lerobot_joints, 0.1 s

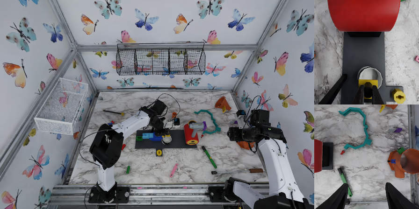R joints -14 61 60 -61 -6 -12, 246 -347 191, 47 0 -88, -1 -100 -1, 65. L joints -36 108 83 -45 26 49, 300 -2 111, -1 -53 -85, -100 0 1, 13. Camera -114 60 881, 63 0 -77, -1 -100 0
{"right_j1.pos": -14.4, "right_j2.pos": 61.2, "right_j3.pos": 59.6, "right_j4.pos": -60.7, "right_j5.pos": -6.4, "right_j6.pos": -12.5, "right_grip.pos": 71, "left_j1.pos": -36.0, "left_j2.pos": 108.1, "left_j3.pos": 83.3, "left_j4.pos": -45.2, "left_j5.pos": 26.1, "left_j6.pos": 48.7, "left_grip.pos": 14}

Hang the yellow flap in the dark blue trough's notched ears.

{"right_j1.pos": -14.4, "right_j2.pos": 61.2, "right_j3.pos": 59.6, "right_j4.pos": -60.7, "right_j5.pos": -6.4, "right_j6.pos": -12.5, "right_grip.pos": 70, "left_j1.pos": -35.7, "left_j2.pos": 107.6, "left_j3.pos": 82.7, "left_j4.pos": -45.6, "left_j5.pos": 25.4, "left_j6.pos": 48.8, "left_grip.pos": 0}
